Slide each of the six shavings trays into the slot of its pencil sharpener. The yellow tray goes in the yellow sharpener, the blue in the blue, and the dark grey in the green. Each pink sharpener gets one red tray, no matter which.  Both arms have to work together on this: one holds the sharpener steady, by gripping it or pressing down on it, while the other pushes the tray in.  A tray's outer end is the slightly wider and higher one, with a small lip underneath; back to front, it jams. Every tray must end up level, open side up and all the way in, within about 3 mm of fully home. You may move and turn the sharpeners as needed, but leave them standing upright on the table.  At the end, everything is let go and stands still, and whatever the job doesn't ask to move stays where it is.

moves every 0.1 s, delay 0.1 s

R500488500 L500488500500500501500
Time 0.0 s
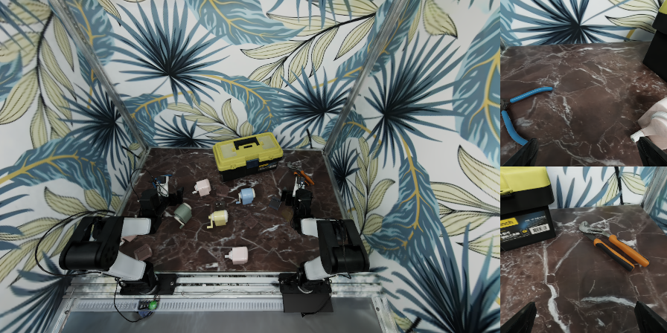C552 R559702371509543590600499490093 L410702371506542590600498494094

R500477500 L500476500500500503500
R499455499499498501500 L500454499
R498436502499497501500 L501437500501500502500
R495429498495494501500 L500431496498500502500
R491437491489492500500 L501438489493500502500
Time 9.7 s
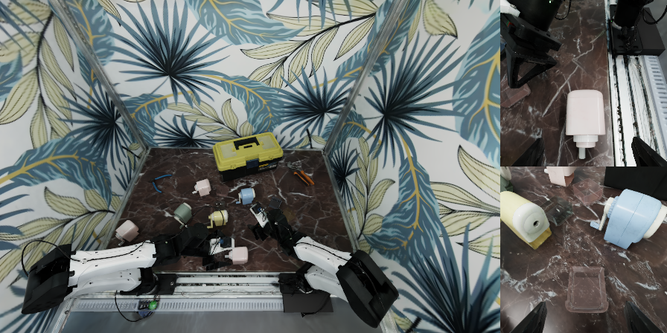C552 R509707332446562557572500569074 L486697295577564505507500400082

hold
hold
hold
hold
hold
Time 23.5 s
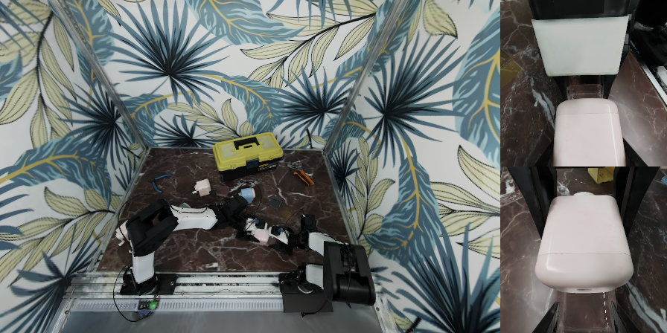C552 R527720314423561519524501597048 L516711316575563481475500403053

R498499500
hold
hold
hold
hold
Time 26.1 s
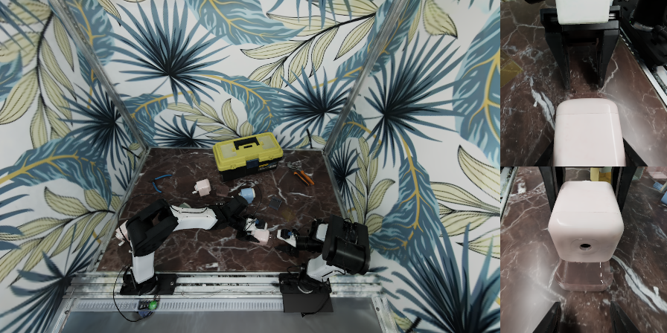C552 R533721312417553519521499598045 L516711316575563480475500403053

R488499504500502501488
R487500505499503501488
R487500507499503501488
R488500508499503500490
R490499508500504500494
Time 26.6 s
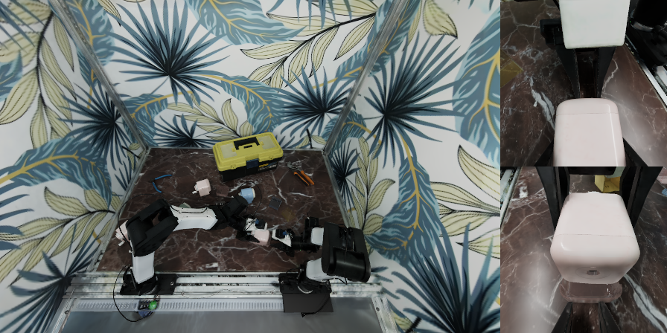C552 R528720312417552517520499598023 L516711316575563480475500403053

R492499508500504500500
R493500508500504500500
R493500508500503500500
R494501507
R495499507
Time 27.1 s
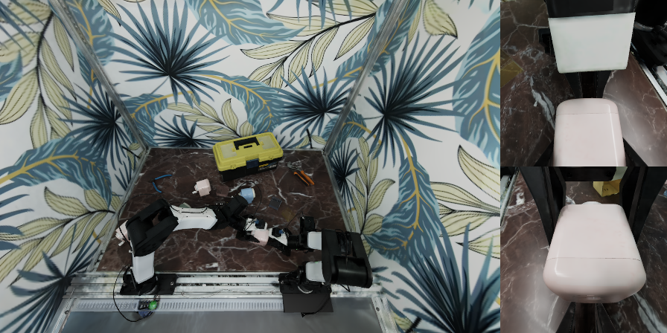C552 R525720313417552518522502598019 L516711316575563480475500403053

R496499506
R497499505 L502500499
R497499505504500500500 L502500498
R497499505504499500500 L502500498
R497498505504499500500 L502500498
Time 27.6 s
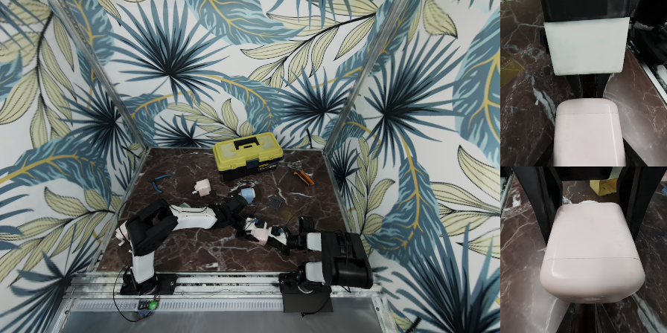C552 R524721313417553519524503597019 L516711317575563480475500403053

R497498505504499500500 L502500498
R497498504504499500500 L502500498
R497498505504499500500 L502500498
R497498504504499500500 L502500498
R497498505504499500500 L502500498
R497498504504499500500 L502500498
R497498504504499500500 L502500498
R495498505504499500500 L502500498
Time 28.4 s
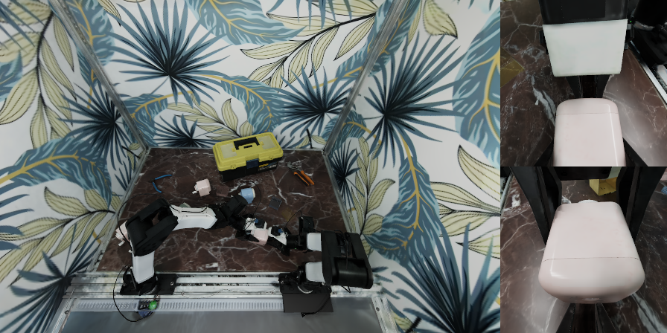C552 R524721313417553519524504597019 L516711317575563480475500403053

R492498506505499500500 L502500498
R490498506505499500500 L502500498
R491498506505498500500 L503500497
R492497505504498501500 L504500496
R493496504504498501500 L505500496
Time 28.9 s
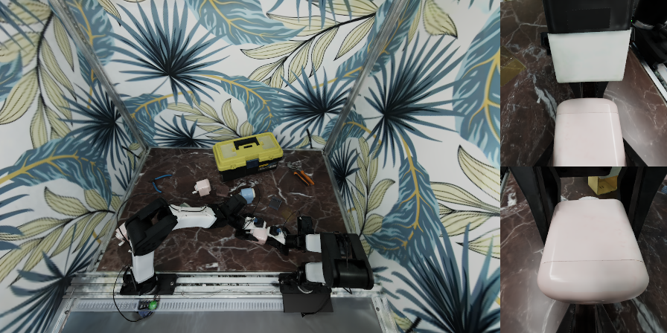C552 R523721314418554520525503597019 L515711317575563480475500403053

R494496503504498501500 L505500495
R494496503504498502500 L505500495
R494496503504498502500 L505501495
R494495503504498502500 L505500495
R494495503504498502500 L505501495
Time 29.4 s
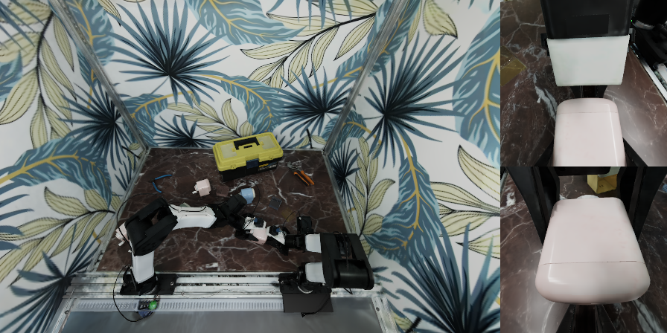C552 R523721314418555520525503597019 L515711317575563480475500403053

R494495503504497502500 L505500495
R494495503505497502500 L505500495
R494495503505497502500 L505500495
R494495503505497502500 L505501495
R494495503505497502500 L505500495
R499495502505497502500 L505500495
R504494501505497502500 L505500495
R511490499504498502500 L505500495500500500540
R517487498503498502500 L504500496500500500540
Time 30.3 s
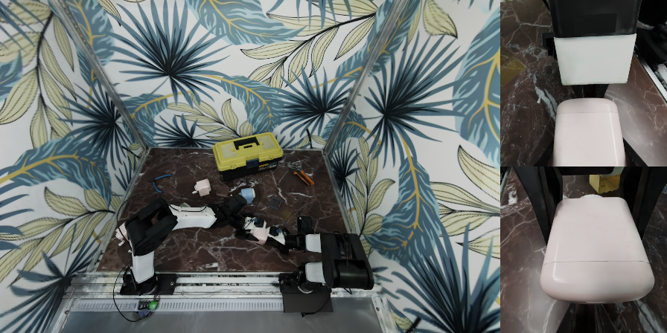C552 R524721314418554519524502597019 L515711317575563481475499403061

R522477501503502501540 L503497498501501499524
R523468502503506501540 L502490504502500497500
R517469499502506501529 L502489505502500496500
R517474505499511501509 L502480504502500497500
R520481512497516502505 L502471503502500497500
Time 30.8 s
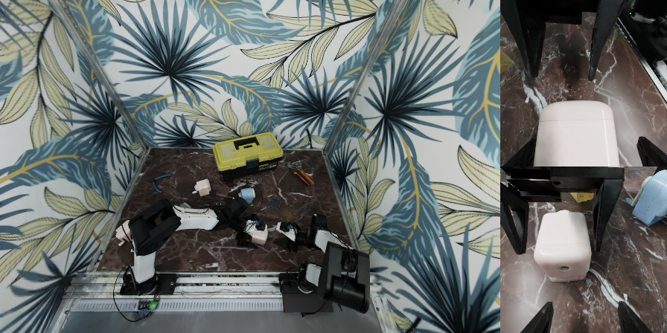C552 R533712318420552530533496594064 L516714315573565479475497403093

R524486522497521502500 L503457503502500497500
R526488530498524502500 L504444504502500496500
R519492525499518501500 L504452505502500496500
R519495527500519500500 L488466507501497499494
R521498529500521500500 L471481509500495502494
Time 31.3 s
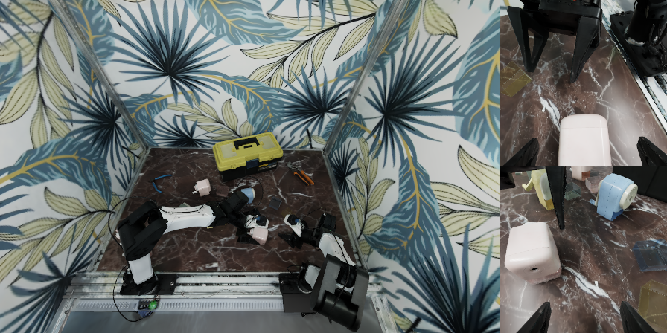C552 R540707324428551546553500585066 L517701316575563481475500403092

R521500527500520499500 L467488510499494503488
R523501529500520498500 L461492513500493503488
R525501531500520498500 L460494513501493503491
R527501533500521497500 L455497513501492503500
R523501525501517497500 L467496510502495502500
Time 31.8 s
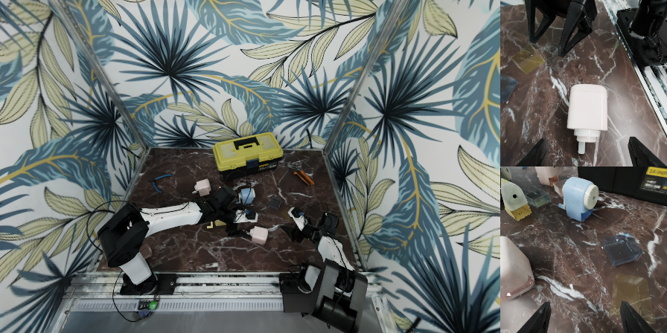C552 R546707332437551559569502572066 L504698320574565487484498401076

R522501524501515497500 L468496510502495502500
R521501524502514497500 L466497511502495502500
R523501527502514497500 L457499513502493503500
R520499523503511496500 L467497510502495502500
R515496518503508496500 L468496508502496502500
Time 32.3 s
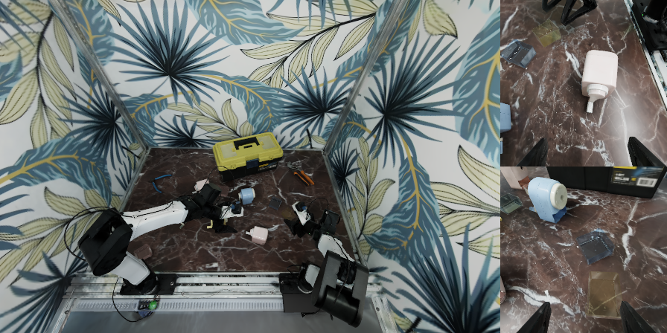C552 R551708338446552566579504561066 L490698326573568495495498400075

R512494514504506496500 L466498509502495502500
R510493512504505496500 L456500511501493503500
R510494511504504496500 L467498507501495502500
R509494511504504496500 L470497505501497502500
R508494510504503496500 L471498504500497502500
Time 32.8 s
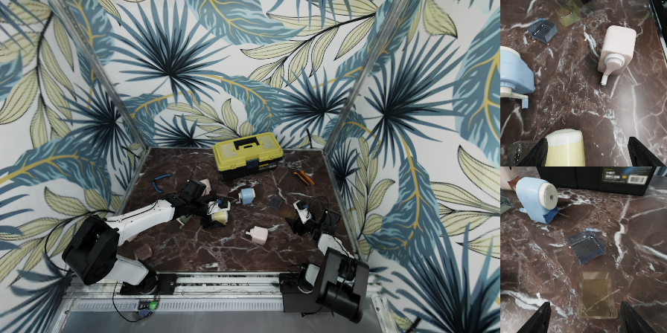C552 R553708340449553568581504558066 L477697331571570503505500400075

R506495508503502497500 L468500505500497502500
R503496505502501498500 L471499504500497502500
R501497502 L480499499
L485498497499500500500
L486498497499500500500
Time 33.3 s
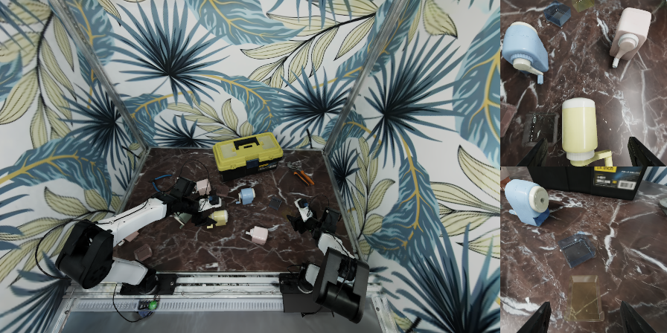C552 R554707343452553571583500556066 L466698335568573508512500401075

L487497498
L488497498500500499500
L490496497
L491496497500501499500
L491496497
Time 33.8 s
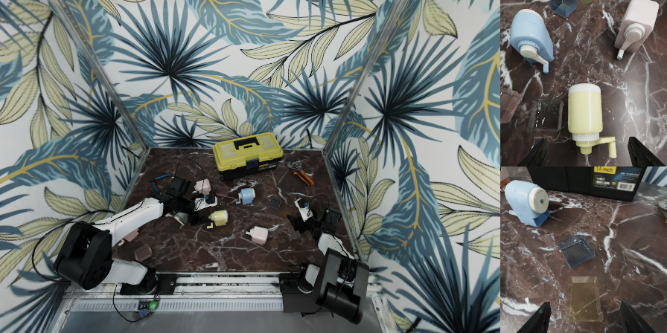C552 R554707343452552571583499556066 L462698336567574510515500401075

L493496497499501499500
L496495497
L499495496
L499494497501501497500
L500494497501501497500
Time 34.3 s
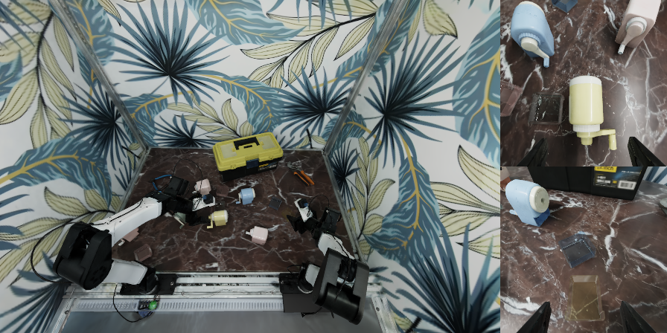C552 R554707342452553570583500556066 L460699336566575510516499401075

L500495498
L501498497
L500500498
L499501498
hold
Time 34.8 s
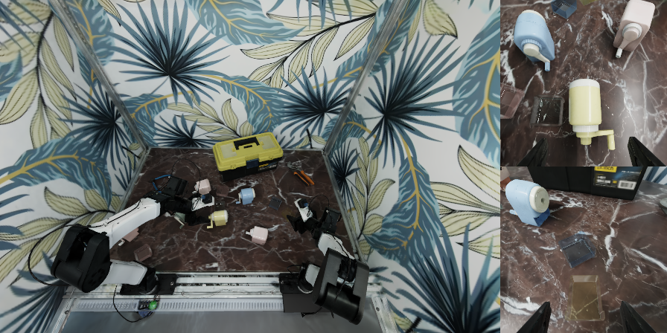C552 R554707342452553570583500556066 L460697335568573510515500401075

hold
hold
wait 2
R498506502 L507506502
R497513504 L513511503
R496523506 L522520506500498500500
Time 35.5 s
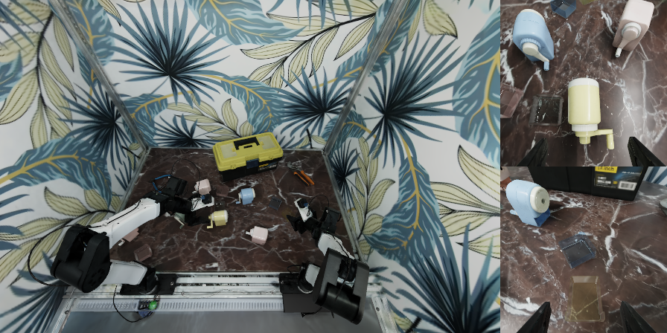C552 R554707343451552570582499557066 L461697335568573510515500401075

R496531506 L528529509500497501500
R497531504 L525532511500496501500
R500525505502503499500 L521531514502495501500
R503516505504503498500 L514522515504495500500
R504512503504503498500 L510517513504496500500
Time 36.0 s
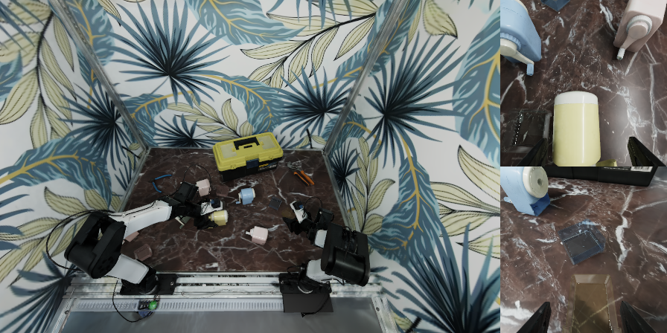C552 R551718345449553568581502558066 L469709335568573508515497401075

R503507501503503498500 L506510511504497500500
R503505499501503499500 L505506509503498501500
R502505497 L504505507502498501500
R501507496498502500500 L503505506
R501507495497502500494 L503505505501498502494
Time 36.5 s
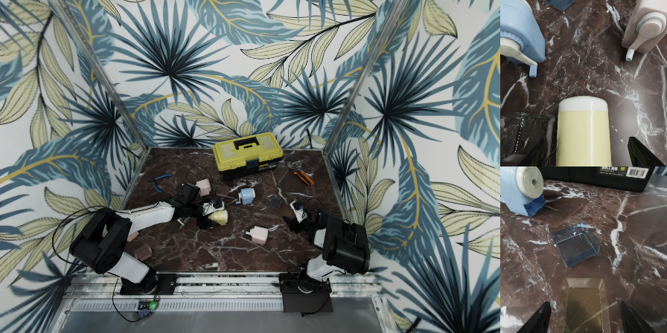C552 R552718346450550571581498558066 L469709336569572510516499401075

R501508494497502500494 L503506505501498502494
R501507494497502500488 L502505504501499502488
R501506495498502500488 L501502504501499501488
R501503498499501500488 L501500503501499500488
R501501500500501500488 L501499502501500500488
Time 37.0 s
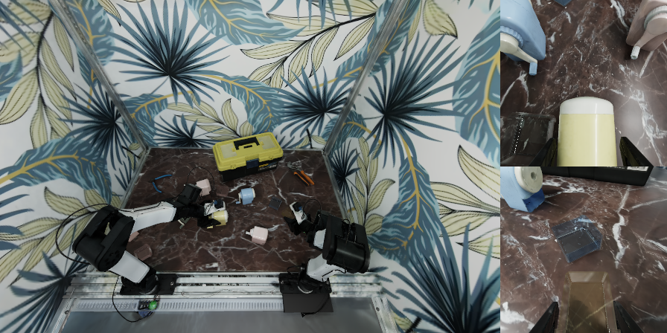C552 R552720345451552570582500557050 L470711337567573511517499402058

R501490499500499500488 L503489501501501500488
R501481497500497500488 L503480500500501501488
R500475489501492500488 L512469500500504504488
R499474483501486500494 L520459500500507505488
R496482477499484502494 L522457500501508505494
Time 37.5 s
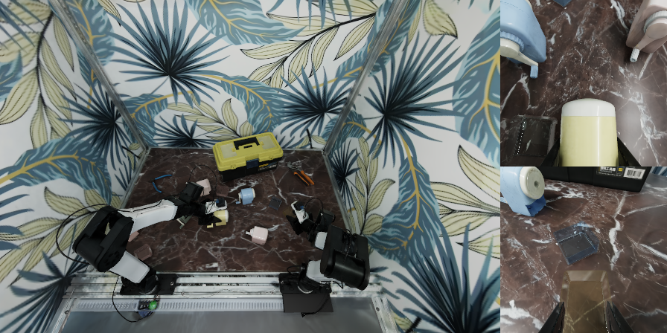C552 R554715344452552571582497558040 L472708338565576510516499401045

R491491469498480503494 L526466497499509508494
R487495464498477504504 L528479493497511512494
R487495465500477504500 L527488492496512513504
R485497466501476505500 L528495492497513513500
R484500465502477505500 L528497492498513513500
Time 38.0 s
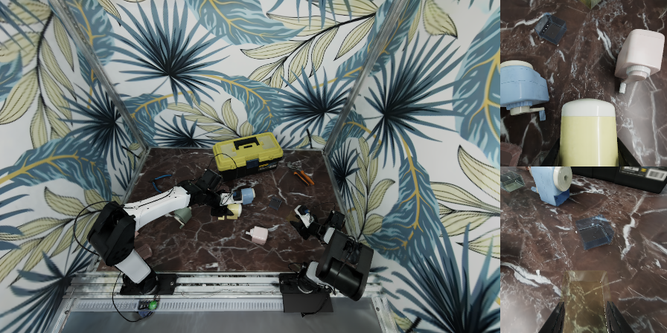C552 R555713336441554559570498572040 L487696339559581503502502400045

R484500467502478506500 L530497493499514512500
R484501475503483505500 L534497494499515508500
R484503484504487505500 L533497494499516505500
R486506490505491504500 L535498495499516502500
R489503493504494505500 L523498494499512501500
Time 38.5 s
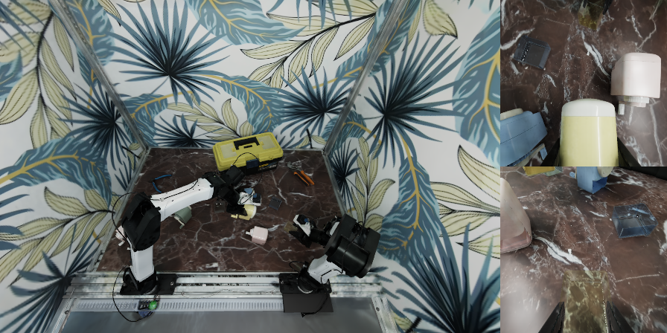C552 R553718327430554546554500584040 L503696339550586493484501401045

R487499498503496505500 L525498493498513498500
R485496502503498504500 L529498492496515494500
R484496503502498504500 L536497494495516492500
R488496501500500504500 L539503491494517489500
R494496500 L539507488492518488500
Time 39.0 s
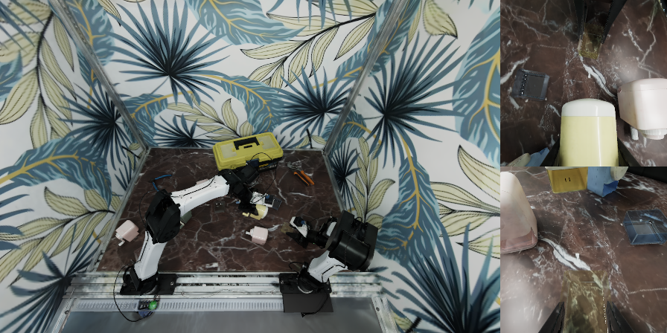C552 R549720327426551544550498586040 L516698340551585486470502405045

R496496499 L535508488492517488500
R496496498 L529510489493514489500
R496496498 L520510489494511490500
R496496497 L515507490495509491500
R496496497 L516504494496508491500
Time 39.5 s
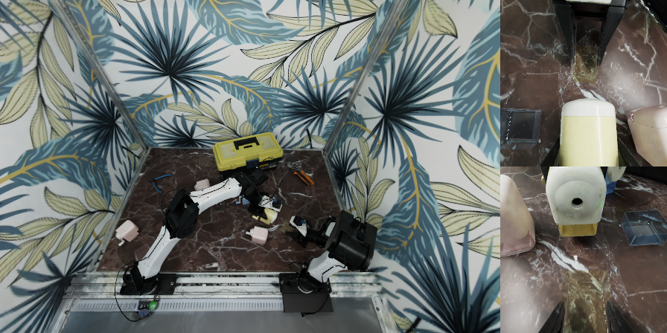C552 R549720328427551545551498586040 L526706338555579473457499410045

R496496497 L515502495497507491500
R496497497 L513499495497506492500
R497498498 L509497495497505493500
R498498499 L508497495498505494500
R499498500 L507498495498504494500
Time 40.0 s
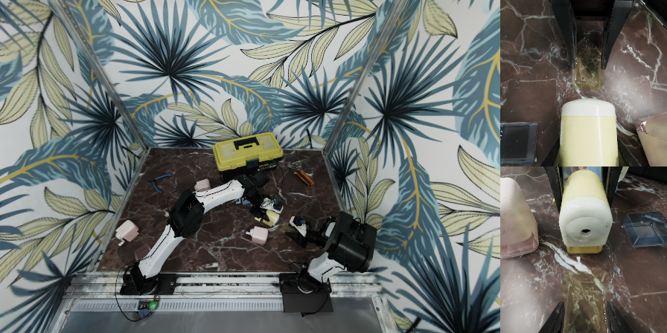C552 R548719327426551544551499586040 L529711338557577470454499411045

L506500495498504495500
L505503494497504495500
L504503493496504496500
L503502493496504497500
L501502493496503498500
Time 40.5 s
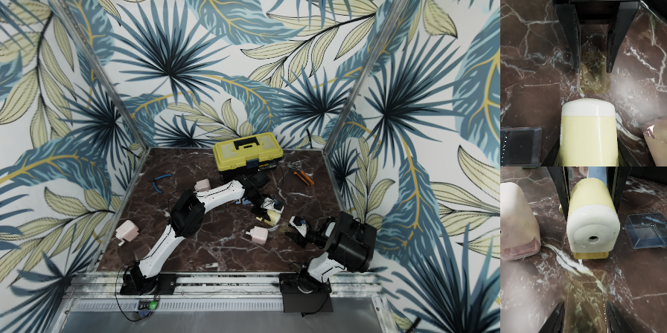C552 R548719327425550544551500586040 L531711338559575470453502412045

L500502493497503498500
L500502493497503498500
L500502493497503498500
L500502494497503499500
L499502495497502499500
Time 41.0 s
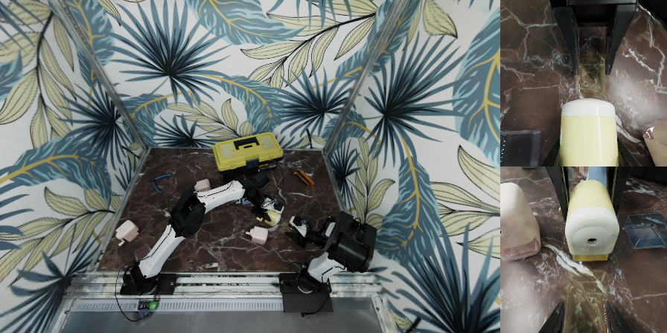C552 R548719327425550544551500586040 L531711338560574469452502412045

L499502496
L498502498
L498502498
L498502499
L498502500
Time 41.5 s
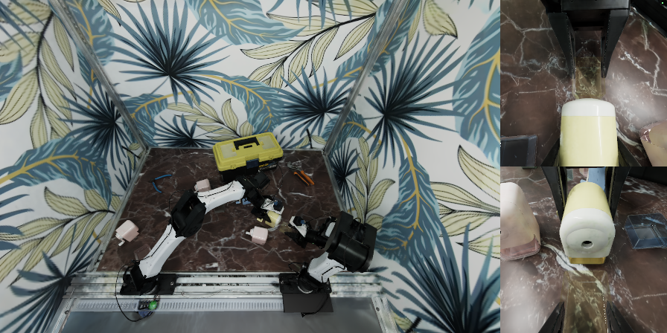C552 R548719327425550544551500586040 L531711337560573467451501413045

L498502500
L498502500
L498502500
L498502500
L498502500
L498502500
L498502500
R498500501 L498502500
R496500503 L498502500
R492498505 L499501500
R488496506
R490496504
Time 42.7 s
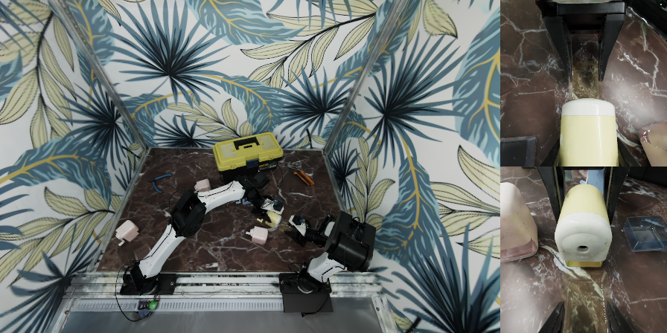C552 R547719328425550544550499587040 L532711336561572466450501413045

R492499503
R492501503
R490502504
R489501504
R488500504 L502500499
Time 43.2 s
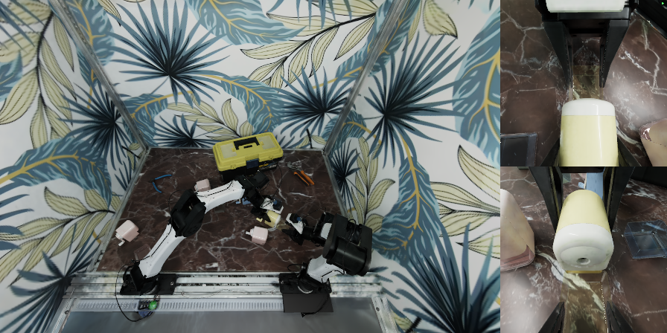C552 R544719330426550544551500586040 L531711337560572466451500413045

R489500505 L502500498
R494499504 L502500498
R497499503 L502500498
R499499502 L502500498
R499499500 L502500499
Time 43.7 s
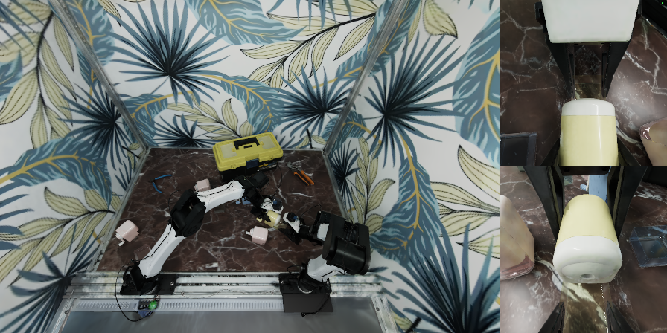C552 R541719331425550543550501586040 L531711337560572466451500413045

R498499500
R498499499
R498499499
hold
hold
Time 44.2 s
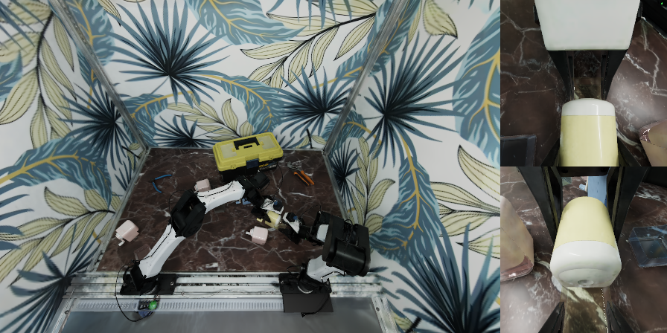C552 R541719331425550544551501586040 L531711337560572466451500413045

hold
hold
hold
R496499503
R492500505
R493500505501500500529
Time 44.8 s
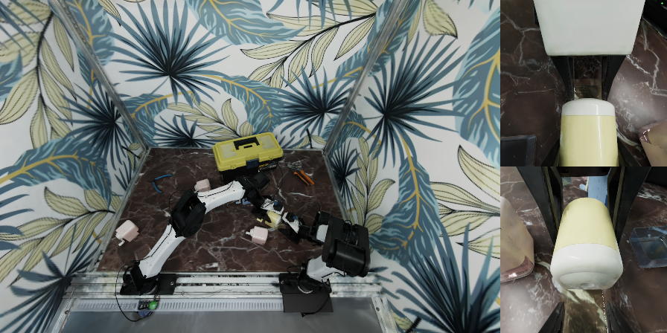C552 R540719331425550544551500586040 L531711336560573466451500413045

R497499504501501500529
R501500503500502500518
R502501502
R511504494501501502500
R520505487502501504500
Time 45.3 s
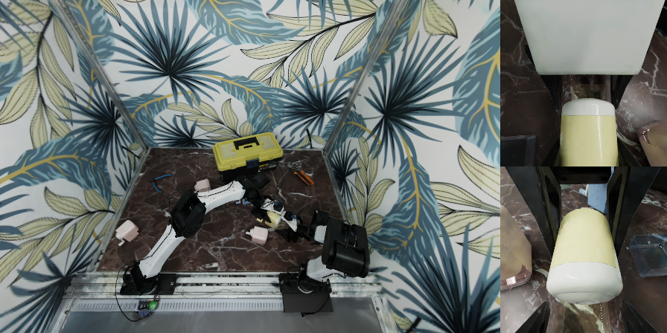C552 R539718332425549545551499586068 L531711336560573466451500413045

R525505483502500506500
R521502484503498505500
R509499487504495504500
R500498489503495503500
R496499491501495502494
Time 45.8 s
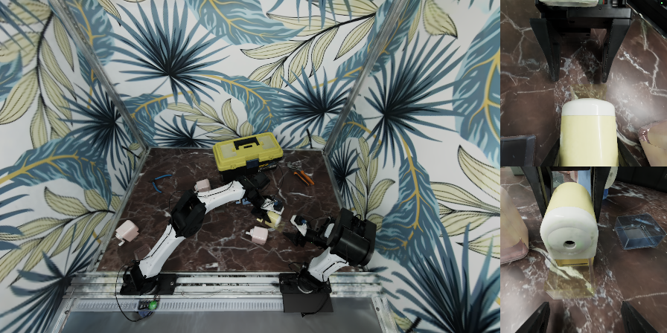C552 R548720329425545549554499584068 L531711336560573466451500413045

R498500495500498502494
R499501497500499502488
R499501498499499502488
R498501499499499501488
R498500501499500501488
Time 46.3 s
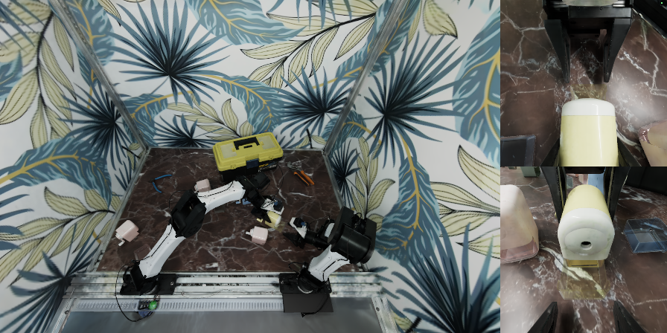C552 R547720327423543547551498586051 L531711336560573466451500413045

R496500503499501501488
R493500504499500501488
R490500505499500501488
R490499507499501501488
R488499509499502500488
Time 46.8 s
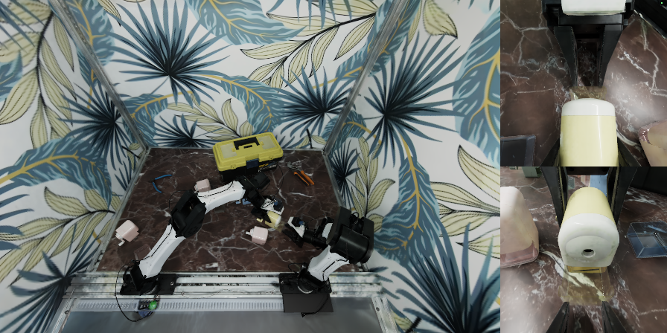C552 R544720328422543546550499587029 L531711336560573466451500413045

R489499511499502500492
R491499512
R498500511500504500500
R498501508500504499500
R498502508500503498500
